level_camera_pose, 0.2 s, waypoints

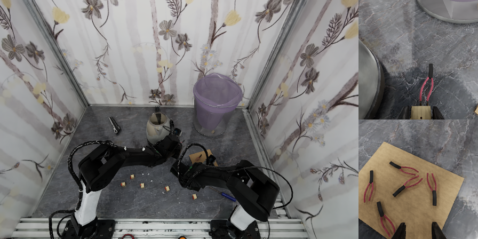R 143 815 358, 44 71 55, 73 7 -68, 27. L 3 810 506, 36 64 68, 89 0 -46, 21. Camera 864, 2 76 65, 100 -2 0
R536704340544571555573507432027 L501702377536564568589500454021

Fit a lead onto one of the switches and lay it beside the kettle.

R541704338551567553573498431026 L501698383533551579592501461000
